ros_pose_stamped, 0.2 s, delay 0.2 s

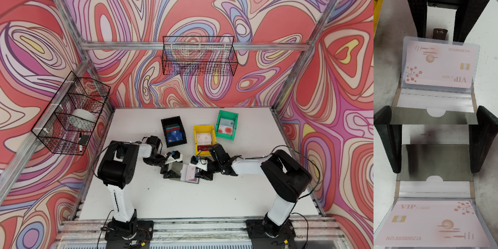R 256 8 26, 11 73 -68, 99 -16 -1, 43. L 273 95 31, -14 -84 -52, -99 10 9, 83. Camera -130 61 878, 64 -1 -77, -1 -100 0
right_pose: {position: {x: 0.2562, y: 0.0081, z: 0.0255}, orientation: {x: -0.698, y: -0.594, z: -0.302, w: 0.264}}
right_gripper: {position: 0.0431}
left_pose: {position: {x: 0.2728, y: 0.0953, z: 0.0310}, orientation: {x: 0.601, y: -0.632, z: 0.296, w: 0.390}}
left_gripper: {position: 0.0833}

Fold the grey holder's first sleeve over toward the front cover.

right_pose: {position: {x: 0.2543, y: 0.0063, z: 0.0233}, orientation: {x: -0.701, y: -0.593, z: -0.297, w: 0.263}}
right_gripper: {position: 0.0440}
left_pose: {position: {x: 0.2733, y: 0.1164, z: 0.0492}, orientation: {x: 0.711, y: -0.509, z: 0.209, w: 0.439}}
left_gripper: {position: 0.0661}
